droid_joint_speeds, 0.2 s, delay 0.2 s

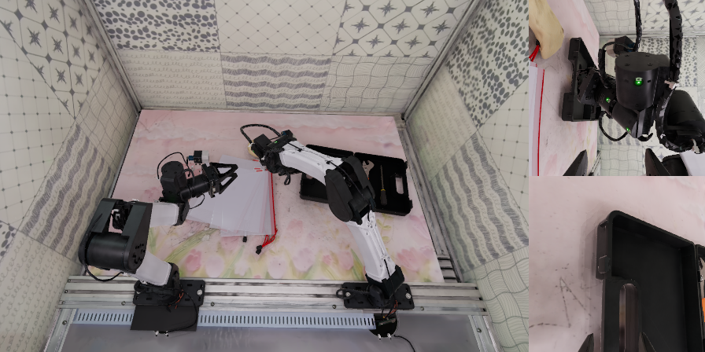R joints 41 134 110 -64 48 39, 424 -98 68, 48 -55 -68, -14 -82 56, 31. L joints -6 86 24 53 53 -79, 322 133 164, 49 -86 -9, 2 -9 100, 43. Camera -154 46 889, 54 -1 -84, 1 -100 2

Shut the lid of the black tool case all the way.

[0.00, 0.03, 0.03, -0.01, 0.01, 0.00, 0.67, 0.00, 0.00, 0.00, 0.00, 0.00, 0.00, 0.53]
